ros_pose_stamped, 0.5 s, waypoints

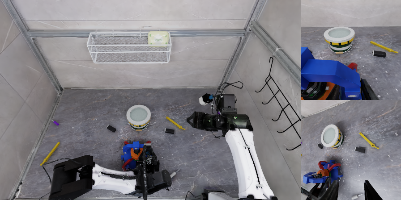R 298 -251 249, 52 42 -74, 9 -89 -45, 41. L 227 -46 104, 96 1 -27, 0 -100 -1, 30. Camera -120 -51 885, 65 -1 -76, -2 -100 0
right_pose: {position: {x: 0.2984, y: -0.2506, z: 0.2494}, orientation: {x: -0.933, y: 0.022, z: -0.275, w: 0.233}}
right_gripper: {position: 0.0410}
left_pose: {position: {x: 0.2274, y: -0.0456, z: 0.1036}, orientation: {x: -0.796, y: 0.002, z: -0.605, w: 0.006}}
left_gripper: {position: 0.0297}

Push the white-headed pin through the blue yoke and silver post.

right_pose: {position: {x: 0.2984, y: -0.2505, z: 0.2495}, orientation: {x: -0.932, y: 0.021, z: -0.275, w: 0.233}}
right_gripper: {position: 0.0416}
left_pose: {position: {x: 0.1294, y: -0.0537, z: 0.1266}, orientation: {x: -0.805, y: 0.025, z: -0.592, w: -0.009}}
left_gripper: {position: 0.0299}
